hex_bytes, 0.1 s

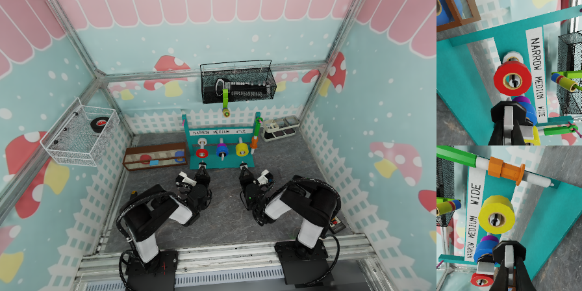R 118 720 443, -10 9 99, 26 96 -6, 7. L -86 708 441, -1 6 100, 22 -97 6, 7. Camera 852, -1 77 64, 100 1 0

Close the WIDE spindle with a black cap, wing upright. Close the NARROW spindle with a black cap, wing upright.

7E97F785280F800835FFF7EC7FE8527EF7FE7DFFFF
